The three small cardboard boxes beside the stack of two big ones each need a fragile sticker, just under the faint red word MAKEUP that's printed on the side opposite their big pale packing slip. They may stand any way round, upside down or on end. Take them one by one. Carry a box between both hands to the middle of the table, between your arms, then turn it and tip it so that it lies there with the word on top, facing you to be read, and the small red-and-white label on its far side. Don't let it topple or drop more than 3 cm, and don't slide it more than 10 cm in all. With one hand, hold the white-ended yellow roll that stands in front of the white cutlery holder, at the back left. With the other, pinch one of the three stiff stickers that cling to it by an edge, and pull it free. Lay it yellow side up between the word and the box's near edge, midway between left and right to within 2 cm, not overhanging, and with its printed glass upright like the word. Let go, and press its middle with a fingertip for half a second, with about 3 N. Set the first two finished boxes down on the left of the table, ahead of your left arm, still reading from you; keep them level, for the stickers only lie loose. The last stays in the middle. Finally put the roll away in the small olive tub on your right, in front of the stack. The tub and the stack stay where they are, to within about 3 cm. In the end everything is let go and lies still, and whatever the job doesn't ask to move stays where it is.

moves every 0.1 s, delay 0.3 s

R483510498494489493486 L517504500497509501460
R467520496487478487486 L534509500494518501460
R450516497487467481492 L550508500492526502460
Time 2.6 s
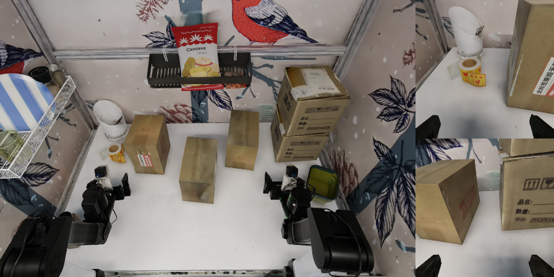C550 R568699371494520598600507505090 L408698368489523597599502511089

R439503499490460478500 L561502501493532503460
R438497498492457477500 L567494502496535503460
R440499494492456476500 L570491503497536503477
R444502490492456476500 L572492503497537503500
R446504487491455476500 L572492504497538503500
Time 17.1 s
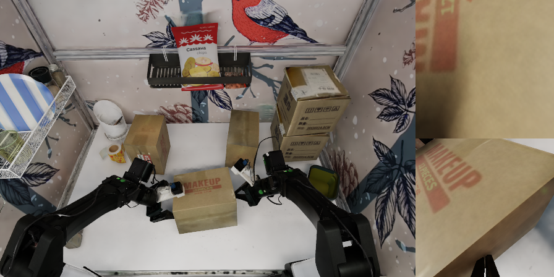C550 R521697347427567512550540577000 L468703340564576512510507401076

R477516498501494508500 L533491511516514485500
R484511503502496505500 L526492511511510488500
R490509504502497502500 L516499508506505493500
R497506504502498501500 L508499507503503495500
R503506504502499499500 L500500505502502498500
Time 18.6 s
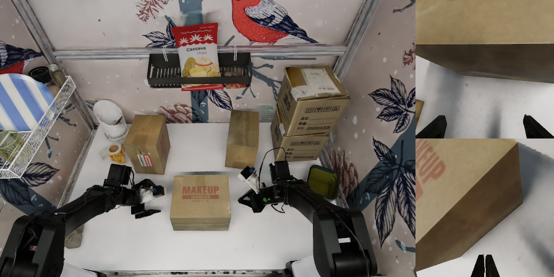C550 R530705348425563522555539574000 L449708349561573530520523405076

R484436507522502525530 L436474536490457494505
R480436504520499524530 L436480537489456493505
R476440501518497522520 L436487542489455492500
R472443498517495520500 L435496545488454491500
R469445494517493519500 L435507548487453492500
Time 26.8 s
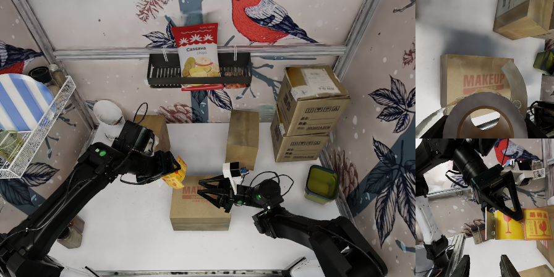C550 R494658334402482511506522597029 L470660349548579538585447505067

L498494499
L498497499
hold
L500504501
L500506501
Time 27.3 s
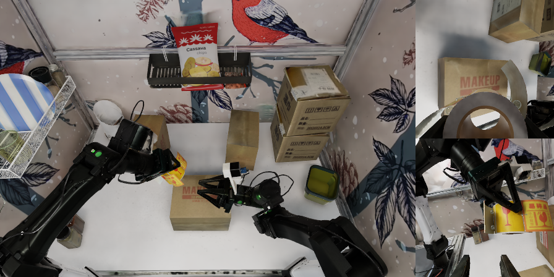C550 R494658334402482511506522597029 L470656349549576541583445503067

L500506501
L500506500
L499505500
L499504500
L500503500
L500503500
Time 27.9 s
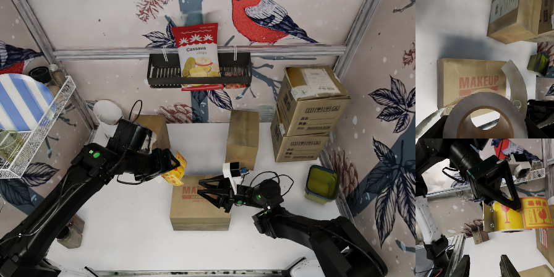C550 R494658334402482511506522597029 L470656349549576542583445503067

L500503500
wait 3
R496501501502501501500
R491501502504503502500
R484500503503503502500
R479499507502503501500
R478496509501503501500
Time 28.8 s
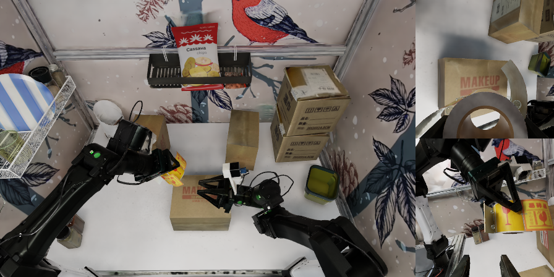C550 R493657333402481509506520598029 L470657349549577541583445503067

R478496510500504500500
R480501510499504499500
R482505510497503498500
R484507511497503498500
R484508510496503498500
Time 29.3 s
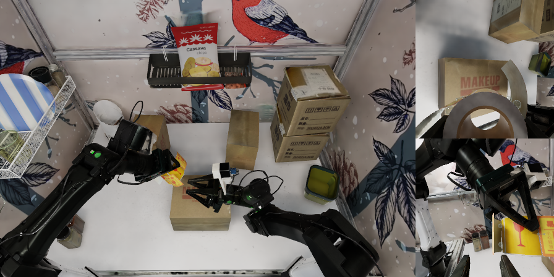C550 R484653333403478508504515599029 L470657349549577541583445503067

R485507508497502498500
R487506507497502498500
R491507507497502498495
R495508507497502498495
R496510507497502497500
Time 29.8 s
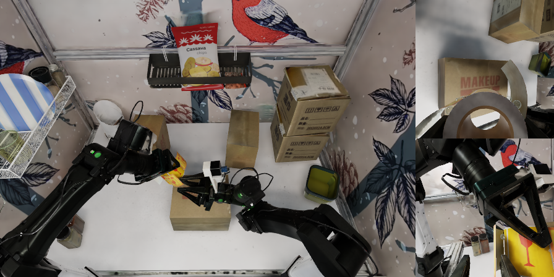C550 R479653334403477508504516599029 L470657349549577541583445503067

R497510507497502497500
R497509507497502498500
R497509506498502498500
R498507505498502498489
R499504503499501499489
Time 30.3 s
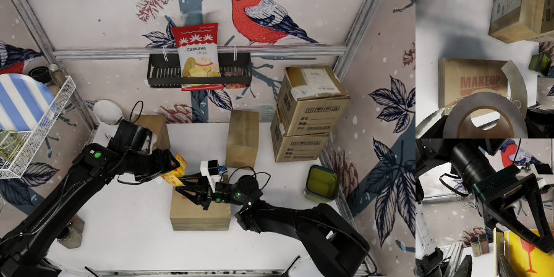C550 R478653334403478509505516599025 L470657349549577541583445503067

R499501501500500500494
hold
hold
hold
R501498499501500501485
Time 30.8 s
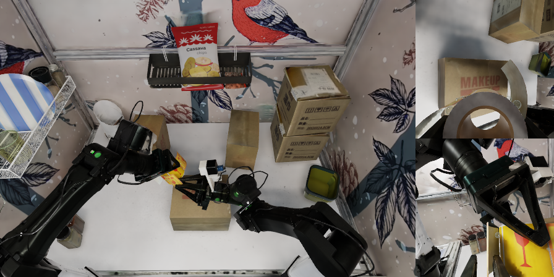C550 R477655335403480511507518598015 L470657349549577541583445503067

R501498499500500501485
hold
R501498499
hold
hold
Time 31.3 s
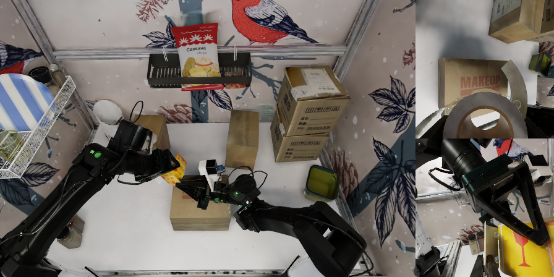C550 R477655336403480511507518598001 L470657349549577541583445503067

R502498497501499500499 L498500502500500501490
R504497494 L495501504501500502490
R507491488504497502499 L485504512502496505490
R510485481506494504499 L474507519503492509490
R513476472511491506499 L459510527505486515490
R514471466514489508499 L449512531506481519490
R514472464515488507499 L445510529507480521490
R513476463515488507499 L442509527506479522490
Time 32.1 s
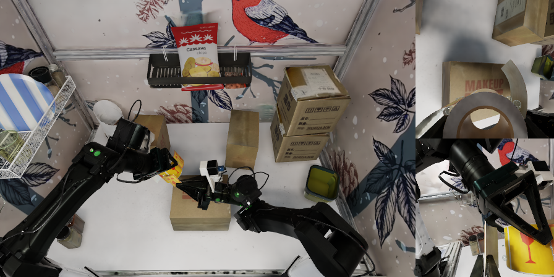C550 R479652333403477507503514599001 L464659354542579545586449507067

R511482472510491505499 L448508522505482520490
R509486481505495504499 L454506518505485518490
R507498495491502501499 L457509511503490515490
R505508504479507500499 L455512506502493512490
R505521511467512498499 L445518504501494511490
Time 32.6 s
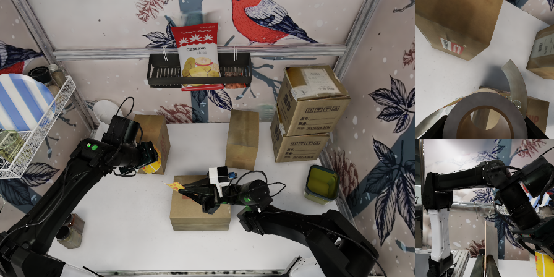C550 R482640323406466491492495600001 L446663363512582556591469525067

R505531518458516497499 L437519501501494511490
R506539523453519496499 L432518503503495510490
R508544526451521495499 L431516506504495510490
R510549529451522494499 L433518517504496509490
R512554530451522494499 L438521525503497507490
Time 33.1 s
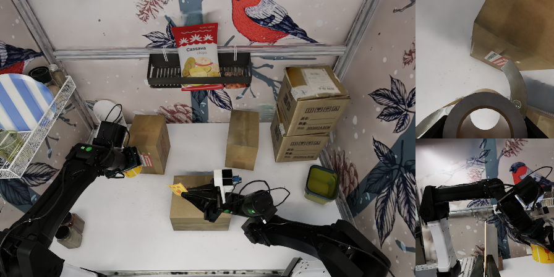C550 R484644322407465511502525597001 L424675364495585552591483537067

R513558528451522494499 L445525539503498506490
R513562525450522494499 L450533548501499504490
R515562522451522494499 L458534555501500504490
R516562520452522494499 L461527562503500504490
R518561517452523494499 L464519567506500505490
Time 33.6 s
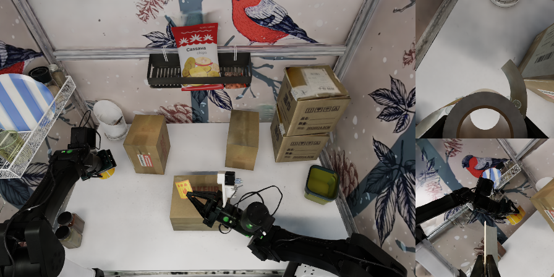C550 R487657328413483546521572567001 L397689372482586549588492547067

R517557514453523495499 L464518568507499506490
R516544512457523498499 L465521565506498507490
R516536510460522499499 L464524561505497507490
R513526507467519499499 L467520553505496507490
R509520505474515498499 L469515546506495507490
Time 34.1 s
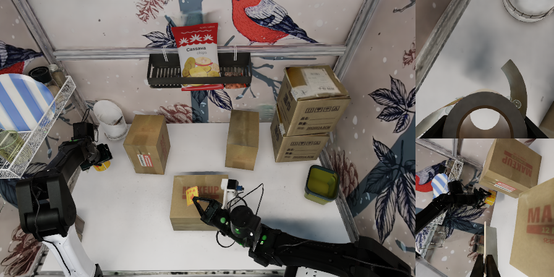C550 R490675333427518565534593513001 L383705395479586547587495548067

R507518502483510497499 L479508529505496506490
R507516501489507496499 L487504518505497505490
R507515499493504496499 L492505508503498503490
R506510500496502496499 L494509505502499503490
R504506500498502497499 L495513502
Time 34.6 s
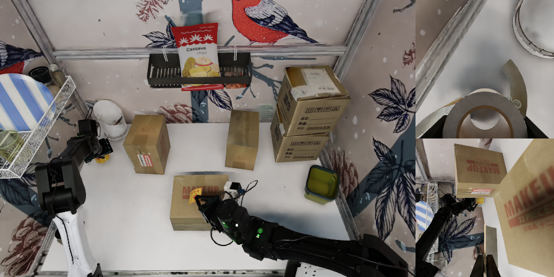C550 R492678335437535569531593481001 L374716409473583549586498551067

R504505500498501497499 L496517498
R503503500 L496513498
R502502500 L496507500
L496504500
L496505499
